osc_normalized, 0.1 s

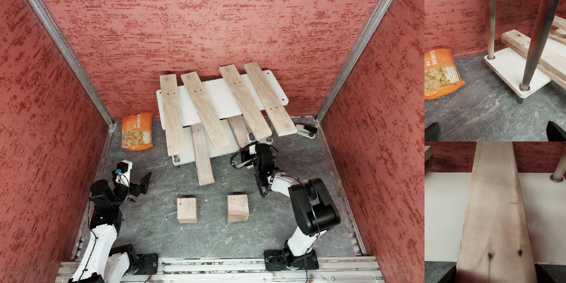R 452 -183 117, 86 21 -46, 24 -97 0, 65. L 313 278 189, 89 -37 -27, -38 -93 1, 93. Camera -99 -18 1005, 56 0 -83, -3 -100 -2

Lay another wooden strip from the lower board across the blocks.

[-0.085, -0.010, -0.005, -0.003, 0.007, 0.114, 0.00, 0.000, 0.000, 0.000, 0.000, 0.000, 0.000, -0.99]
